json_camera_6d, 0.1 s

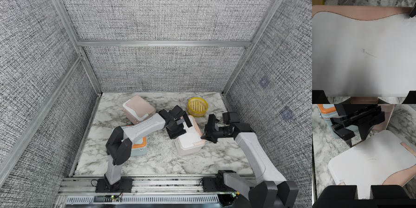R 276 201 782, -71 22 67, 35 -71 60, 0. L 107 194 835, 45 48 75, 24 75 -62, 42. Camera 900, 0 -63 -77
{"right": {"position": [0.276, 0.201, 0.782], "rotation": [-0.609, -0.667, -0.430, 0.355, -0.714, 0.604], "gripper": 0.000}, "left": {"position": [0.107, 0.194, 0.835], "rotation": [0.859, -0.460, -0.225, 0.239, 0.749, -0.618], "gripper": 0.042}}

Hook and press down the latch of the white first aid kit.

{"right": {"position": [0.283, 0.211, 0.791], "rotation": [-0.646, -0.661, -0.381, 0.359, -0.704, 0.612], "gripper": 0.000}, "left": {"position": [0.106, 0.197, 0.837], "rotation": [0.862, -0.456, -0.219, 0.239, 0.748, -0.619], "gripper": 0.035}}
